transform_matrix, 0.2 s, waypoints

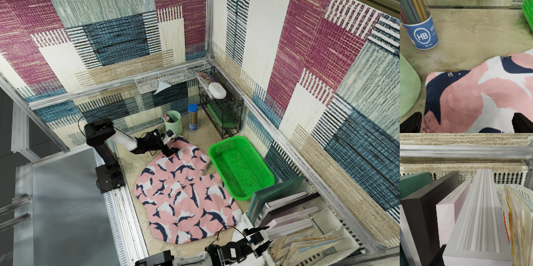R 520 -380 261, 100 -3 7, -3 -100 -1, 39. L 383 303 64, 87 4 -49, 4 -100 -1, 94. Camera 199 -425 1152, 27 54 -80, 90 -44 0
right matrix: -0.074 -0.030 0.997 0.520 -0.009 -0.999 -0.031 -0.380 0.997 -0.011 0.074 0.261; gripper: 0.039
left matrix: 0.492 0.039 0.870 0.383 0.013 -0.999 0.037 0.303 0.870 -0.007 -0.492 0.064; gripper: 0.094

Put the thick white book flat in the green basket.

right matrix: -0.113 -0.031 0.993 0.520 -0.001 -1.000 -0.031 -0.380 0.994 -0.005 0.113 0.272; gripper: 0.038
left matrix: 0.492 0.038 0.870 0.383 0.013 -0.999 0.037 0.303 0.871 -0.007 -0.492 0.064
